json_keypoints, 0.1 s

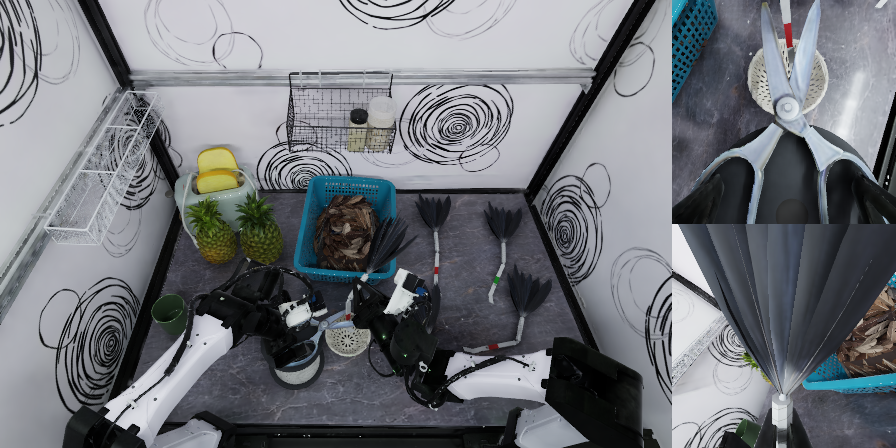R 276 12 234, 90 44 1, 30 -57 -76, 10. L 210 140 147, 17 -50 -85, -94 -33 1, 93. Camera -123 60 929, 63 0 -78, -1 -100 0
{"right": {"points": [168.9, -40.8, 232.8, 272.1, 20.8, 245.8, 280.8, 3.8, 223.2]}, "left": {"points": [189.5, 200.4, 248.7, 156.1, 121.9, 147.0, 263.3, 159.0, 146.4]}}

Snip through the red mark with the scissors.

{"right": {"points": [166.2, -29.0, 226.4, 271.7, 28.6, 233.9, 277.4, 16.6, 218.9]}, "left": {"points": [189.5, 200.4, 248.7, 155.8, 121.7, 147.1, 263.6, 159.2, 146.4]}}
